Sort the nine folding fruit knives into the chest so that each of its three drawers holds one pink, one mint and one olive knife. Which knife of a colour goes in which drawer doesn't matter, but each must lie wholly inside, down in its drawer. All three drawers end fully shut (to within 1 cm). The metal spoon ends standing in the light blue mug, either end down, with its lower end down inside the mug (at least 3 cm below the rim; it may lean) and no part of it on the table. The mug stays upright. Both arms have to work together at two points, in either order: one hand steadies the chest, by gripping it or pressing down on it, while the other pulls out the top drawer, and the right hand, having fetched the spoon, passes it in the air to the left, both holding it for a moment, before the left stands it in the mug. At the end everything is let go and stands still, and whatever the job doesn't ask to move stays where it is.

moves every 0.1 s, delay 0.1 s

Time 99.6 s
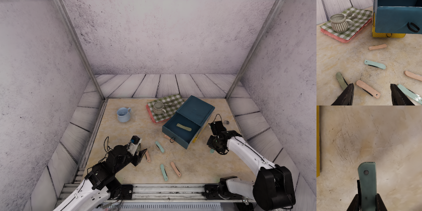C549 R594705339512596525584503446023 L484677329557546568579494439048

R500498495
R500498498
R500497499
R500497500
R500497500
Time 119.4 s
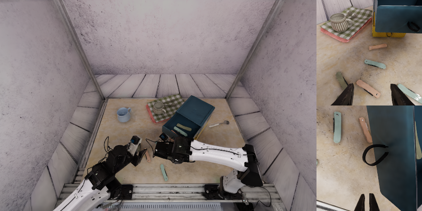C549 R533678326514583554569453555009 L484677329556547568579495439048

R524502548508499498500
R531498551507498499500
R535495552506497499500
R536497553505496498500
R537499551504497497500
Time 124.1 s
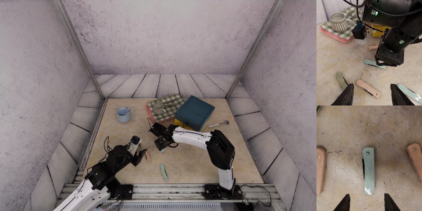C549 R510711346483596520583502556047 L484677329556547568579495439048

R496543509500497498500
R499528506
R500516504
R502512503
R505513501
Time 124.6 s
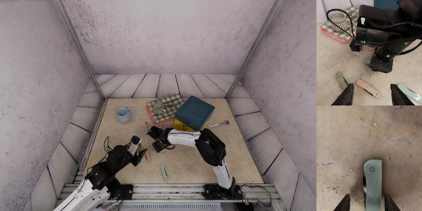C549 R507723348484597520581502558047 L484677329556547568579495439048

R507516499
R509517498
R509516498
R510518497
R511518496499499498460
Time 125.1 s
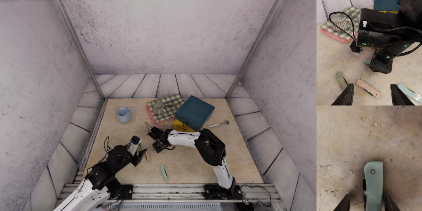C549 R507724348483596520581502558047 L484677329556547568579495439048

R510517497499499498460
R508517494498499498472
R511515495497499498479
R511515495497499498479
R511515494497499498479
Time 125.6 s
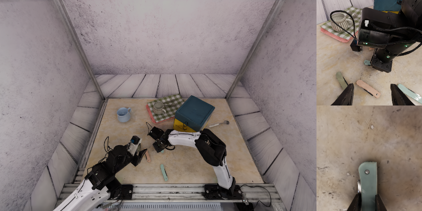C549 R507724349483596523581501558023 L484677329556547568579495439048

R513499491495499495490
R517484489493499491490
R515463491494499493490
R509444496497499496490
R502441502500499501490
R499441504503499504490
R501458502503499503490
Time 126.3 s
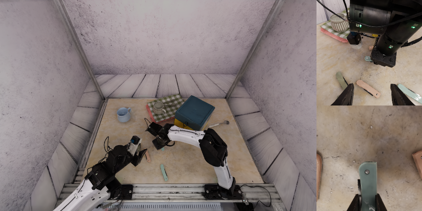C549 R507712348487597518581500558023 L484677329556547568579495439048

R505476500
R507487499
R506490500
R504489501
R503489501
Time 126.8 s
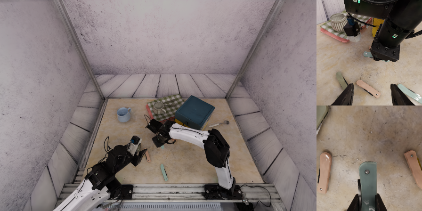C549 R508707348486597518581501558023 L484677329556547568579495439048

R502489501
R501490501
R501494501
hold
R502503501
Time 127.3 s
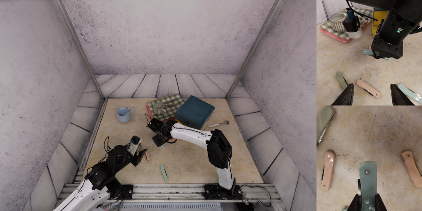C549 R508703348484597520581501559023 L484677329556547568579495439048

R502503501
R502503501
R502503501
R502503501
R501503500
R501503500
R501503500
R501503500
R501502500
R501502500
R501502500
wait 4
R512487502502498502490 L514481515507499495500
R524475503503496503490 L527462531514498491500
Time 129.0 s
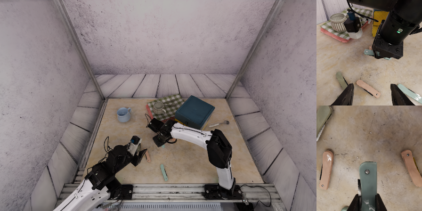C549 R509704348485597520581501559023 L484677329557546568579495439048

R545456502506495506490 L545457545516498489500
R555439501510495510490 L557454552517498489500
R563437493512494511490 L565457553519499487500
R564443487513493510490 L569459552520499484500
R566458479514492508490 L570468547520498483500
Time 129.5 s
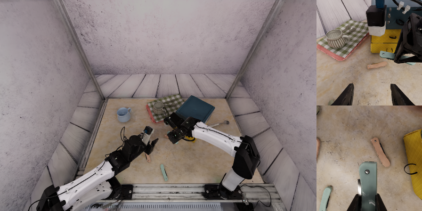C549 R534685347478592531580499560023 L505675347558538572578499438048

R567469473515492507490 L571475542520498482500
R563482468515493506490 L570485535519498481500
R556487469516495506490 L568497529518498481500
R539495474513496505490 L559512519514499485500
R526500481511497504490 L551521511511500487500
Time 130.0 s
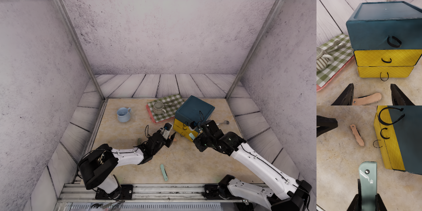C549 R561678336472584547580493559023 L530684358561525575578500437048

R509501490506496502490 L537520505508500490500
R499501496503496502490 L527519501506500493500
R493497501501496502490 L516505500504500494500
R493497502501497502490 L510495500504499494500
R493497502501497502490 L506490501503499495500
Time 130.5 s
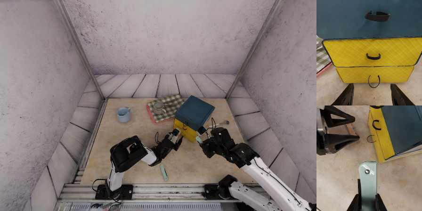C549 R568679332472580553580489559023 L541696360562519576577500437048

R493496501501497503490 L506492500502500496500
R493496502501497503490 L505497499
R495496502501498502490 L505499499
R497497502 L504500499
R498497501 L503502499
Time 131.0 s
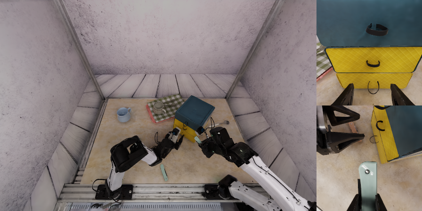C549 R566679332469580552579491561023 L542694360563515576577498437048

R499497501 L501503499
R500498501 L500502500
hold
R500498500
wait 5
L510504510500500501500
L520507520499500502500
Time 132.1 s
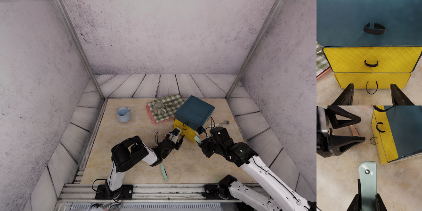C549 R566679333469580552579491561023 L543694360563515576577498436048

L523508528500500502500
L520509528499500502500
L509510521
L503510512499500503500
L499509504499501503500
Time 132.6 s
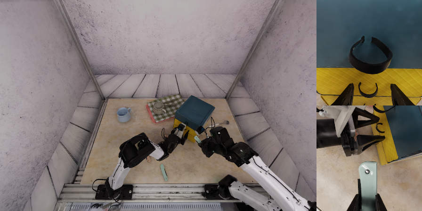C549 R566678333469579552579491561023 L551694369562512577578497438048

L498508502499501503500
L498506501499501503500
L498505502499501503500
L498505502499501503466
L498505502499501502466
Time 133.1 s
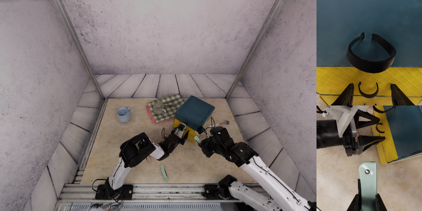C549 R566678333469579552579491561023 L551695369562514577578497438040

L499503501499501502481
L501503499499501502486
L500503499499501501486
L500503499499501501486
L490499488500500500490
L480495476501499498490
L468496462
L461496457
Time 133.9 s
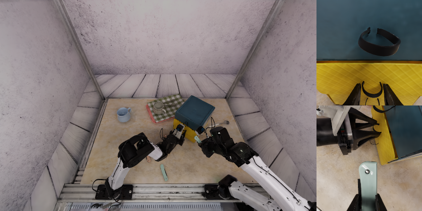C549 R566678333469579552579491561023 L548696367563514577578497437028

L460497454501497499490
L459497454501497499490
L460498454500497499490
L460499454
L467500461500498500490
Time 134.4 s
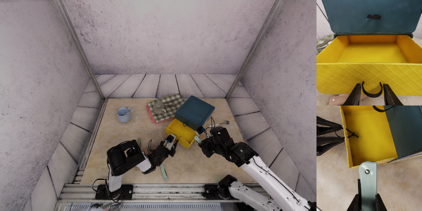C549 R566678333469579552579491561023 L533696349563514576577497437028

L473502467500499501490
L484501480
L491501488
L495501493500499501520
L496501494500499501520
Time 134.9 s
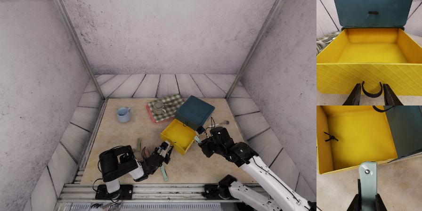C549 R566678333469579552579491561023 L525696340563515577578498437030

L496500495500499500516
L496496497
L497494498
L498492500502499497500
L498491501502499497500
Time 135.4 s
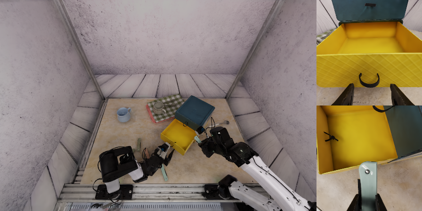C549 R566678333469579552579491561023 L525698338563517576577499436047

L499493501501499497500
L499495501
L500498501
hold
hold
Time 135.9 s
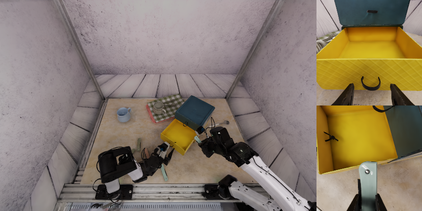C549 R566678333469579552579491561023 L525696338563515577578498437047

hold
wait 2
R493496506499495487490 L492504494498499507500
R487493511498489474490 L483507488495498512500
R467490535501491463490 L465502487494497515500
R458498555504497457490 L451501490494495517500
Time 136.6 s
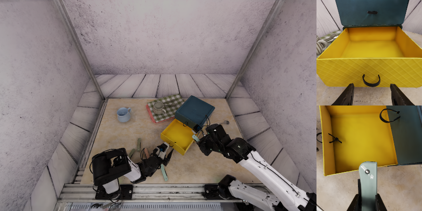C549 R561674335474583550572482567023 L522693336562517577578500437047

R453517562507501465490 L438515495491494522500
R455532561509502475490 L433529499489493526500
R480542543508502486490 L433552506480494535496
R494548534507502492490 L436568508473497542500
R509547519504502494490 L435576505461498545500
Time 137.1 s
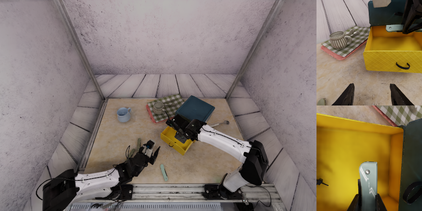C549 R542685355502586551557457570023 L500688338550529582584506446045

R517548510500502492490 L434572498453498543500
R515537506499502493490 L431559482448498534500
R510526505500501495490 L428551467444497526500
R507516504501501497490 L434536455447496516500
R507512503500501497490 L444520452453494507500
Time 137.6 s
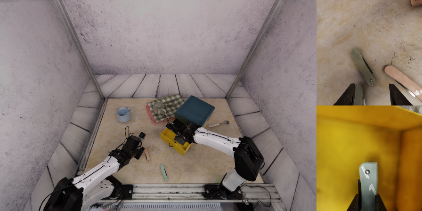C549 R544697358506586551556454569023 L471708343516581556587516453044

R508512501499501496490 L462508460465495501500
R508512500499501496490 L474502469474495499500
R508512499499501496490 L489501477483499498500
R508512499499501496490 L497501483489501498500
R508511499498501496490 L501501487492502498500
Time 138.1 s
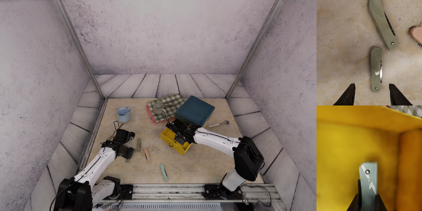C549 R544698358506585552557454568023 L457710335508595529591505460044

R506508499499501497490 L501500490494502499500
R503503500 L501500492495501499500
L501499493495501499500
L500499495496501499500
L500499496
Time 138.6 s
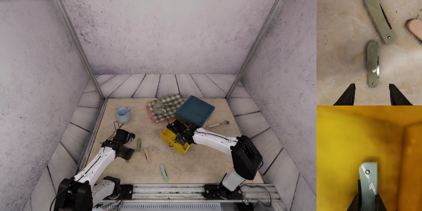C549 R546700358509585551556453568023 L457711333509596525591502458044

L500500497
hold
hold
hold
hold
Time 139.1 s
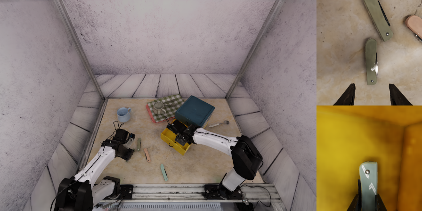C549 R546700358510585551556453568023 L457711332510597522591500458044

R500500500500500500514 L503513513505499499500
R499500500500500500508 L506525524508498498500
R500500499500499500507 L504538515504498499500
R499500499 L502542501498499501500
R503487491497500497500 L501527499
R507474481495501495500 L501515502502498500500
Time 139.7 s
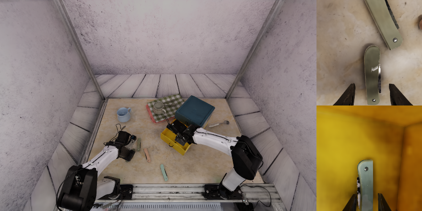C549 R546700358510585551556453568031 L458721334510597522591500458044

R504456477495501498500 L501509503503498499500
R497441476497501503500 L500509499502498500500
R500439470497501517505 L500510496
R505445462495501528505 L499510495
R528463451495504536513 L499511493
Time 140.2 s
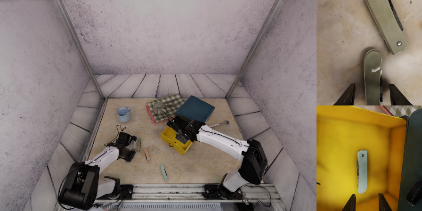C549 R545684352505587550557457570033 L458724335510597524591501458044

R546478446494506540510 L499511492
R560497459497513534508 L499510492499498501460
R558501476501518529500 L499508494499498501460
R541504491503517520500 L499508492498499500477
R529506498502514514500 L499508492498499500478
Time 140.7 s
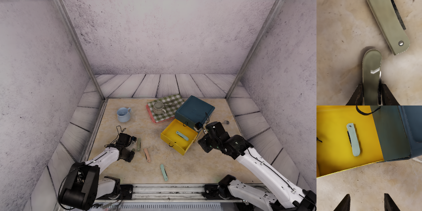C549 R573678337483582555585484551047 L458725335510596525591501458023

R510502500502506510500 L499508492498499500478
R499499501501501508500 L500508492
R493497501501498506500 L498495485493499501490
R492495501502498505500 L497483478488499503490
R494496502502498504500 L498462484491499502490
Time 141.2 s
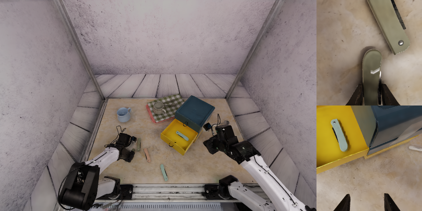C549 R577679337482581556588488546047 L457724333510597523591501458023

R494496501502498504500 L500447495497499501490
R495497501501499504500 L501450501502499500490
R497498500 L501461501502499499490
L500482495
L500494493
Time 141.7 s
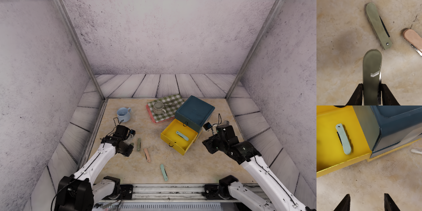C549 R575678337478579557588491547047 L458705336510596525591501459023

L500500493
L500500496
L501499498
hold
hold
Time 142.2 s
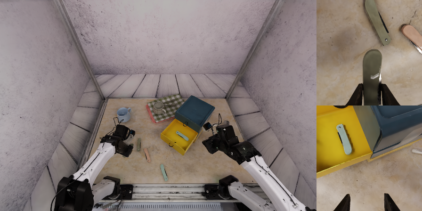C549 R575678337478579557588491547047 L458705334510597523591501459023

hold
hold
hold
hold
hold
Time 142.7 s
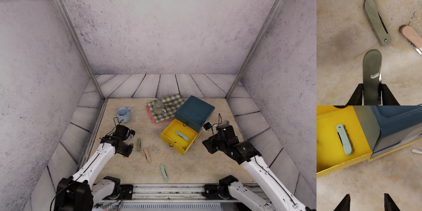C549 R575678337478579557588491547047 L458704334510597523591501459023

L513490502497515500490
L527480503494531499490
L547464515495545497490
L558457522496553496490
L567457520497558494490
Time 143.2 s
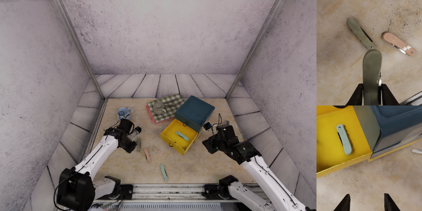C549 R575678337478579557588491547047 L468696339517597517577498436023

L571460516497560493490
L575468510498561493490
L577472508500562493490
L580482508506562495490
L582489511512561497490
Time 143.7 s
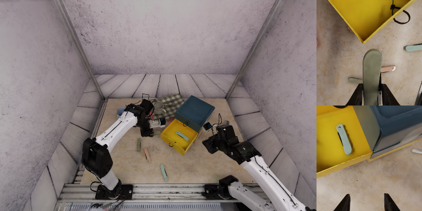C549 R575678337478579557588491547047 L500679351532595502514497401023

L584500514520558499490
L585507518526554500490
L576520517525541499490
L568528520524531497490
L540546516515518499490
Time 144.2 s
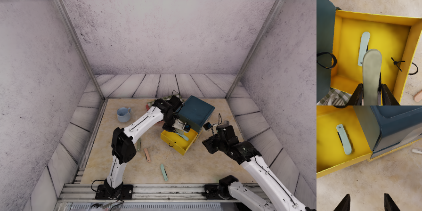C549 R575678337478579557588491547047 L536678354538593503451522416023

L520557514509510500490
L501560506503505503490
L493554501500503505490
L496533503501502502490
L499520506
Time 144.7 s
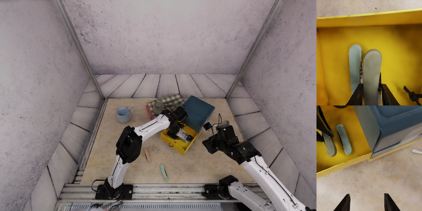C549 R575678337478579557588491547047 L540698353535594502441524423023

L500512507503501499490
L500509505
L499507504
L498505504
L497504504
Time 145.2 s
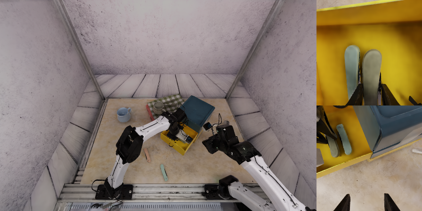C549 R575678337478579557588491547047 L541701354536593503441525423023

L497504503
L497504502
L498503502
L498502502
L498501502
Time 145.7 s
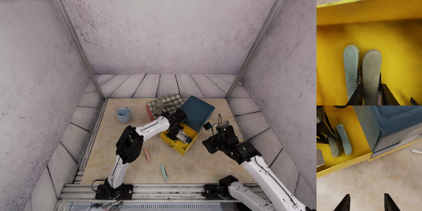C549 R575678337478579557588491547047 L541701354535593504440526424023

L498501501
hold
hold
hold
hold
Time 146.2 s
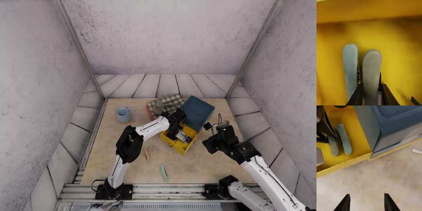C549 R575678337478579557588491547047 L540702355535594504440526425023

L500500500499500500514
L500500500499500500508
L500500500499500500506
hold
hold
hold
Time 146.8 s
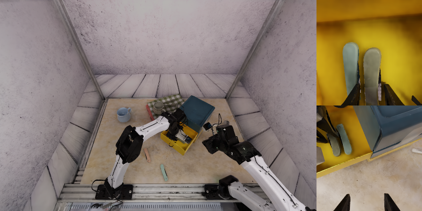C549 R575678337478579557588491547047 L540702355535594504440526424030

hold
hold
L502500500
L496486494497500503500
L489473488493500507500
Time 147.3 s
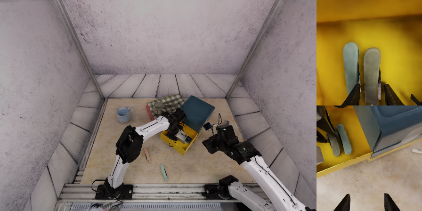C549 R575678337478579557588491547047 L540701355535594504440525424030

L489454492495498505500
L489445497497495503500
L470455502497486503509
L452467508496477504509
R492502493489509496500 L430486514494465505513
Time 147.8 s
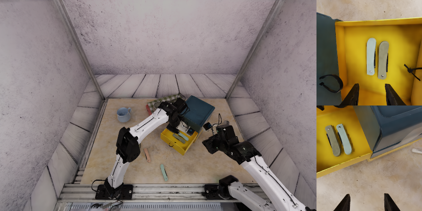C549 R575678337478579557588491547047 L538681357536593506444527421036

R483504485477518493500 L418487521496458504508
R456496484475517488500 L416494528498453502507
R439492486479516483500 L420502536500451501500
R426494483488512483500 L424515539500450501500
R423496482496511485500 L426524539501450501500
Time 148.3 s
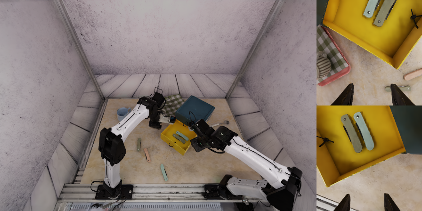C549 R556679333492593535589491545047 L506680367525596515491517402048

R423506482500510490500 L425526534502450501500
R420515485501508495500 L423523530503450501500
R421527492500507501500 L428518522505454501500
R420534498499506506500 L433515516505459501500
R423541506498507510500 L448512507504469501500
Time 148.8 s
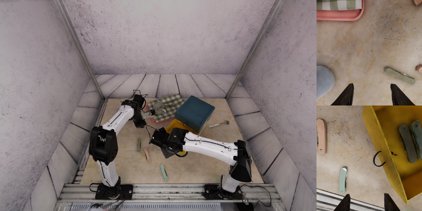C549 R520685326502595530589485543047 L475693377510597520548513413048

R422545509496506513500 L460507503504476501500
R430547509495505513500 L478501502504485501500
R436546507495504512500 L489497502504492502500
R452537504496503508500 L495494503505495502500
R464529502497502506500 L496494502504496502500
